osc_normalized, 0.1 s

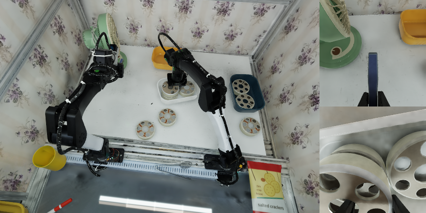R 398 -46 71, 1 0 -100, 11 -99 0, 42. L 406 260 207, 78 -9 -63, -11 -99 0, 10. Camera -196 8 894, 49 3 -87, 7 -100 0

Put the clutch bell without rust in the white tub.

[0.001, -0.003, -0.007, 0.000, 0.000, 0.000, -0.22, 0.000, 0.000, 0.000, 0.000, 0.000, 0.000, 1.00]
